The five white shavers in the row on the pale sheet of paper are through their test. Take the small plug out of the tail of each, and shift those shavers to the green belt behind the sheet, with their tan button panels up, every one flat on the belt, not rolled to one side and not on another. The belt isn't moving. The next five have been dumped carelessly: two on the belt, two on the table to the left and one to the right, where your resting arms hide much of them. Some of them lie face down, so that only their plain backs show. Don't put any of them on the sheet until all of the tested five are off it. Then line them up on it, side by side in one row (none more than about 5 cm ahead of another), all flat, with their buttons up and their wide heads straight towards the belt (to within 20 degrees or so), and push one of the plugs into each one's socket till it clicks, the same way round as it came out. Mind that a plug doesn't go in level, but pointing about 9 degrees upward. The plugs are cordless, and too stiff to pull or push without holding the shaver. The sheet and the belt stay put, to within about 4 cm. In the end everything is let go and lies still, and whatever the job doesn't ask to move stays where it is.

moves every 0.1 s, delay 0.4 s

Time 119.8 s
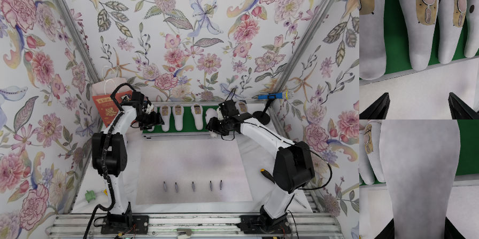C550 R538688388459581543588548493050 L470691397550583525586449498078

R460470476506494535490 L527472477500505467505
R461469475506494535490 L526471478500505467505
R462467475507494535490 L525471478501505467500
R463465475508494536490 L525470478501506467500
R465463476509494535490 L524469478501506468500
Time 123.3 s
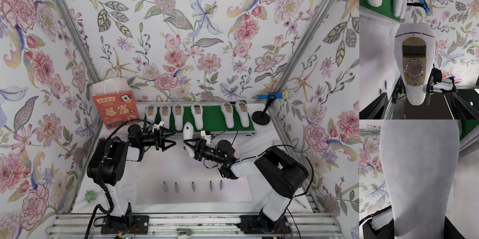C550 R505680362408502540502600499050 L494679369600500508499400503082

L519492510503499499500
L515492511503497499500
L513494511502497499500
L513495511501496499500
L513494510501497499500
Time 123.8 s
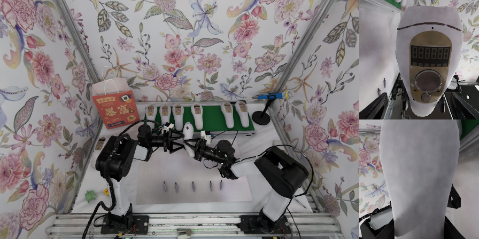C550 R505680362408502540502600499050 L505683367600500498500400506082

L511493510501496499500
L510493511502496499500
L509493510502496500500
L510494510502497500500
L507494510501497500500
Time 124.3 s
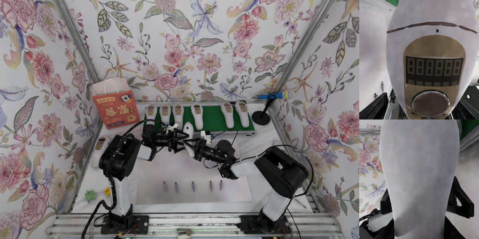C550 R505680362408502540502600499050 L511683368600500498500400506082

L504494510502497500500
L502496510501497500500
L501496509501497500500
L501495509502497499500
L501495509502497499500
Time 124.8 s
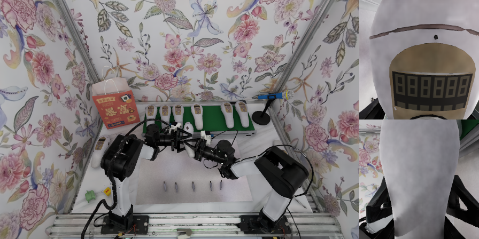C550 R505680362408502540502600499050 L514682368600500498500400505082

L501496508502497499500
L500496505
L500498502
L500498501
hold
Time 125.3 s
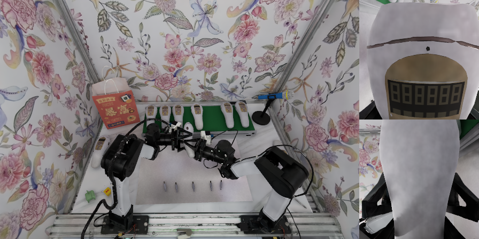C550 R505681362408502540502600499050 L514682369600500500500400505082

hold
hold
hold
hold
hold
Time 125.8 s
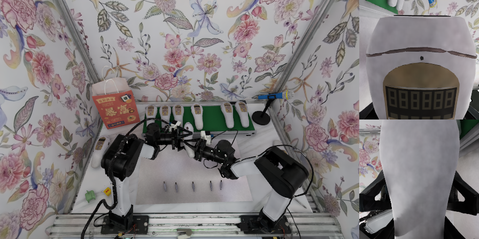C550 R505681362408502540502600499050 L514682370600499502499400504082

hold
hold
L500501499499501501484
L500502499499501501484
L500502500499501501460
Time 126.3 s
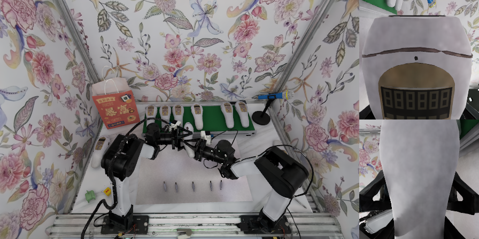C550 R505681362408502540502600499050 L514681370600499502499400503082

L499501500500500500467
L500501500500500500469
L500501499500500500469
L500501499500500500469
hold
